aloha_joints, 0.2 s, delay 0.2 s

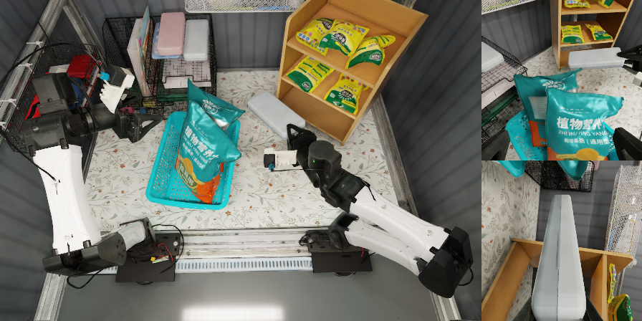R joints 41 44 28 3 24 -87, 270 -149 238, 92 31 -22, 20 10 97, 33. L joints 13 65 91 -72 54 39, 249 226 397, 57 -71 -41, -77 -64 3, 90. Camera -186 -5 936, 46 1 -89, -2 -100 -2
[0.226, 1.139, 1.591, -1.263, 0.940, 0.688, 1.00, 0.723, 0.765, 0.491, 0.050, 0.415, -1.525, 0.37]

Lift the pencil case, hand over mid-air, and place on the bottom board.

[0.226, 1.139, 1.590, -1.263, 0.940, 0.687, 1.00, 0.930, 1.119, 0.335, 0.350, 1.114, -1.163, 0.22]
